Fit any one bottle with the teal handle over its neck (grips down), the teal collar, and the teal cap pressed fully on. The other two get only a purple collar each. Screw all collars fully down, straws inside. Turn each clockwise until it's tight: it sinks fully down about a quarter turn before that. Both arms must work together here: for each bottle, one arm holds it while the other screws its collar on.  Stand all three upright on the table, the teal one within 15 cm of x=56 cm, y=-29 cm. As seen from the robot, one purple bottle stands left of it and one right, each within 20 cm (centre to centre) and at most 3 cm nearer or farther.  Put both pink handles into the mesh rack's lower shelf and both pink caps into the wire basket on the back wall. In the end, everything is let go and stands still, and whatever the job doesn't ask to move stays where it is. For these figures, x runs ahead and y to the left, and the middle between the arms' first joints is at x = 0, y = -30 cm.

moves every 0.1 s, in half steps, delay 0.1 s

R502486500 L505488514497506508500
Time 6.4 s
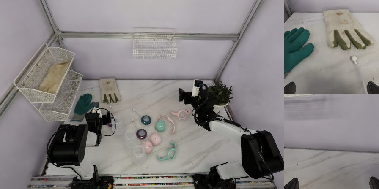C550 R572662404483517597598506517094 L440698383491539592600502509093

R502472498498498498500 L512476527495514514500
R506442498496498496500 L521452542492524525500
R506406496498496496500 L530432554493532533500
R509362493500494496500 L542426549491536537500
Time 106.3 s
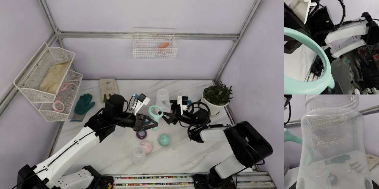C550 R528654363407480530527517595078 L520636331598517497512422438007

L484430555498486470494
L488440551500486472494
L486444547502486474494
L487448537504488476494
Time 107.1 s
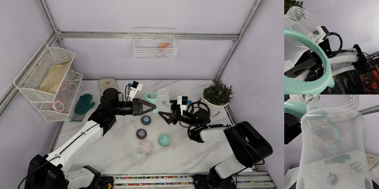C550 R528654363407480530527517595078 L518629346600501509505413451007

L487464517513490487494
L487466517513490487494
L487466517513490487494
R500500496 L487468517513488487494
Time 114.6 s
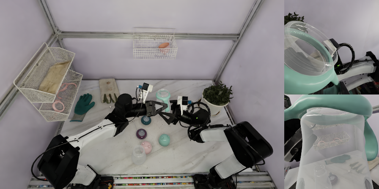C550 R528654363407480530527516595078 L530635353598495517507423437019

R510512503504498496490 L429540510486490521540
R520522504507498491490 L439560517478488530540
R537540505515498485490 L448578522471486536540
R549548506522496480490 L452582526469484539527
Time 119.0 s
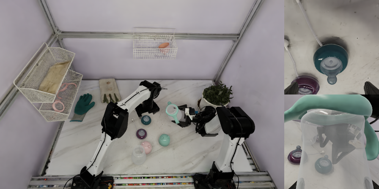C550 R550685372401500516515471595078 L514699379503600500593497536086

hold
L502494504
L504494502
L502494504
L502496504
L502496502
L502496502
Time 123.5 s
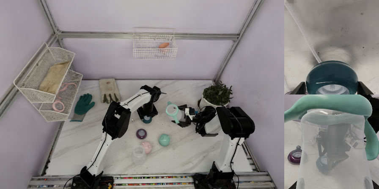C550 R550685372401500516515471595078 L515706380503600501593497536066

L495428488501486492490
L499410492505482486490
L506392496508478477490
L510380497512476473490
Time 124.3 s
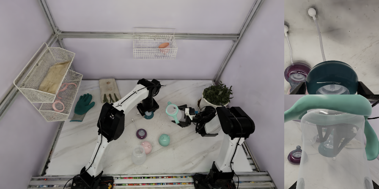C550 R550685372401500516515471595078 L516690378513599505586487549066

L496388496512470471490
L496380494512466469490
L495376492511464467490
L495396492510470471490
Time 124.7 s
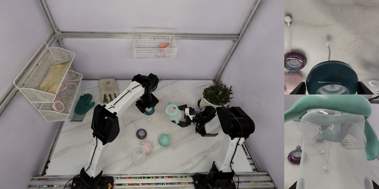C550 R550685372401500516515471595078 L516677377521597512577476558066

R483500509500496500490 L494394494510468471490
R465500519500490500490 L494390494512466469490
R462498523500488500490 L496398494512470471490
R444502531498484500490 L496388494514470469490
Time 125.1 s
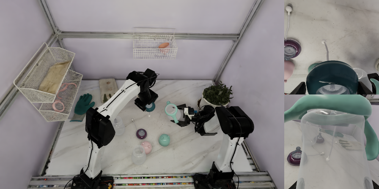C550 R547685373401500513512469594078 L515666376528594519566467568066

R434508533496482498490 L496382494515468467490
R429510536494482498490 L496386496515470467490
R422510532494480498490 L496380494519470464490
R420510528494482498490 L500376494521470464490
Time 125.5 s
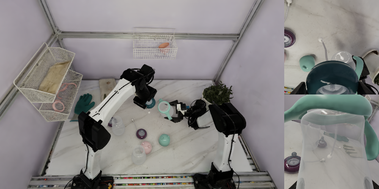C550 R537684377400499502502468595078 L514656374534590526552459575066

R424512524494482498490 L500380496521470464490
R433510519494486498490 L502382494521472464490
R449510516494490498490 L502388496519474466490
R459510513494494498490 L502394496520476468490
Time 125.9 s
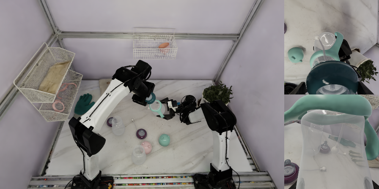C550 R525684380400499491492468595078 L513645372540585536536450579066

R465510513494494498490 L504400496520480472490
R475508512494496498490 L504418496518486476490
R485508511 L502422496518488478490
R493506509 L500426496518490478490
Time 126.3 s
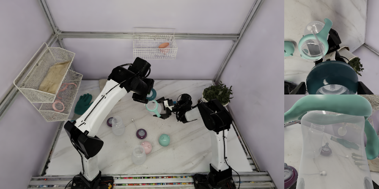C550 R521685380401500488488469594078 L513638372542580542525445580066

R493506509 L500426496518492480490
R493506509 L502426496517492481490
R493506509 L502430496517492481490
R494506506 L502430496517492481490
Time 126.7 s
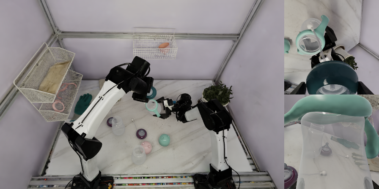C550 R521685381401500487488470595078 L513634371543578546520442579066

R496504504 L500434494517494481490
R498502504 L500436496517496483490
L500440496517496485490
L500446498515498487490
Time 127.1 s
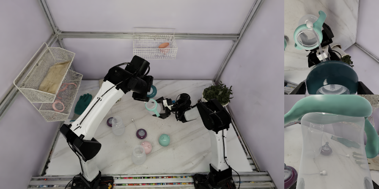C550 R520686381401500487488472595078 L513632371544576548516441579066

L502450498513498487490
L502450498513500487490
L502450498513500487490
L502452498513500487490
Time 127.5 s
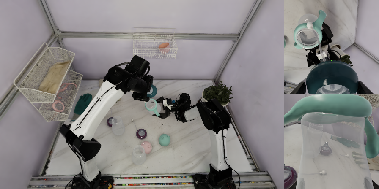C550 R520686381401500488488472595078 L513631371544575549515440579066

L500462498511500489490
L502478500506500494490
L504496502
L504508504
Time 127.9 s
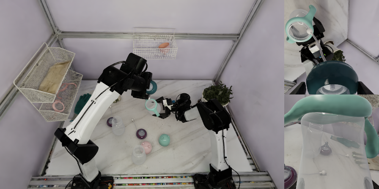C550 R520686381401500488488472595078 L513624370548569554511434575066

L504514504
L504514504
L504514504
L502514504
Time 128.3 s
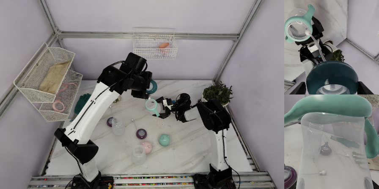C550 R520686381401500488488472595078 L513624370548569554511434575066

L502512504
L500508500
L500504500
hold
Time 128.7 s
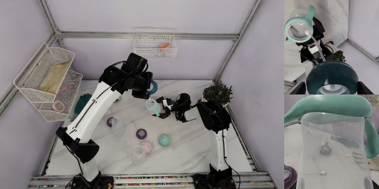C550 R520686381401500488488472595078 L513625371548570553511435575066

hold
L505502490
L513504481
L516514475
L514524475
L503530484
L495524492508496497490
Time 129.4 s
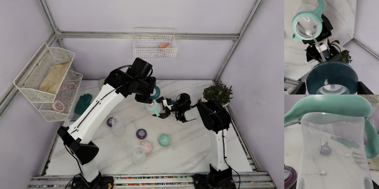C550 R520686381401500488488472595078 L517631367547574549515439578066

L492522501510496497490
L494524506508496497490
L493534515498496506490
L490542521489498515490
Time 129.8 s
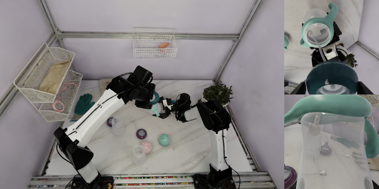C550 R520686381401500488488472595078 L517639366546575548515441579066

L488552525482498522490
L482568528472498528490
L480570520474498526490
L481564512480500522490
